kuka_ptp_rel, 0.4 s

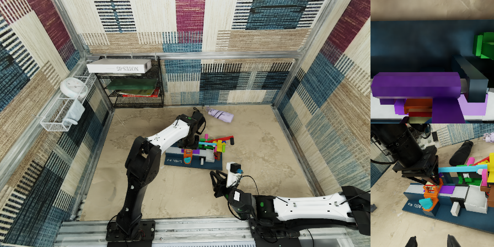R joints 79 58 19 16 51 43, 181 -57 168, 87 43 -26, 30 -86 -42, 29. L joints -37 121 103 -64 -4 -29, 362 50 83, 14 -2 -99, -14 -99 0, 35. Camera -109 69 863, 63 0 -78, -2 -100 -1

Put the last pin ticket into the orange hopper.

R: GRIP(29.0)
L: PTP_REL {A1 0.00, A2 0.78, A3 0.80, A4 -0.31, A5 -0.01, A6 -0.05}
L: GRIP(32.1)
